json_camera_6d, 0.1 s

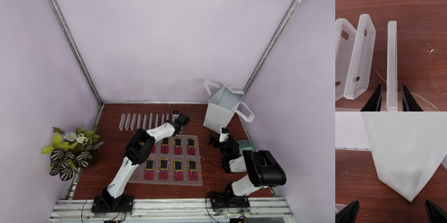R 326 144 936, -5 -59 80, 100 -4 3, 94. L 47 111 1031, -3 2 100, 100 3 2, 27. Camera 903, 3 -65 -76
{"right": {"position": [0.326, 0.144, 0.936], "rotation": [-0.014, -0.804, -0.595, 0.999, -0.040, 0.030], "gripper": 0.094}, "left": {"position": [0.047, 0.111, 1.031], "rotation": [0.027, -0.999, 0.025, 0.999, 0.027, 0.025], "gripper": 0.027}}

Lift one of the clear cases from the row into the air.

{"right": {"position": [0.324, 0.143, 0.936], "rotation": [-0.024, -0.802, -0.597, 0.998, -0.054, 0.033], "gripper": 0.094}, "left": {"position": [0.046, 0.112, 1.032], "rotation": [0.028, -0.999, 0.026, 0.999, 0.029, 0.027], "gripper": 0.025}}
